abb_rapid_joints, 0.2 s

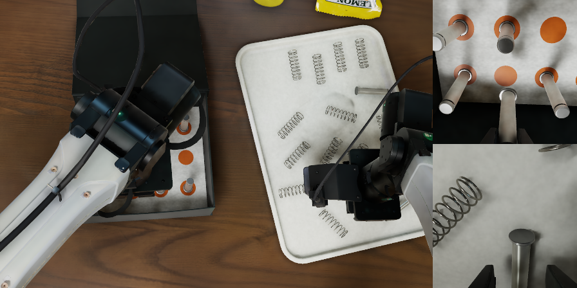R joints -10 103 61 -50 0 -102, 293 -304 32, -2 0 -100, 100 2 -2, 29. L joints -37 110 91 -71 0 -41, 296 36 117, 2 0 -100, 9 -100 0, 10. Camera 158 1 872, 24 -10 -96, 0 -99 11
T_ROB_R: MoveAbsJ [-10.0,102.9,61.2,-49.5,-0.3,-101.7], vmax, fine, tool0;
T_ROB_R: g_MoveTo 29.4;
T_ROB_L: MoveAbsJ [-36.7,109.5,90.7,-70.6,0.0,-41.0], vmax, fine, tool0;
T_ROB_L: g_MoveTo 10.2;

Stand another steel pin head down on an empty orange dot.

T_ROB_R: MoveAbsJ [-9.9,104.4,59.8,-46.9,-0.5,-100.5], vmax, fine, tool0;
T_ROB_R: g_MoveTo 29.6;
T_ROB_L: MoveAbsJ [-36.8,110.5,85.8,-65.7,0.0,-40.9], vmax, fine, tool0;
T_ROB_L: g_MoveTo 0.0;
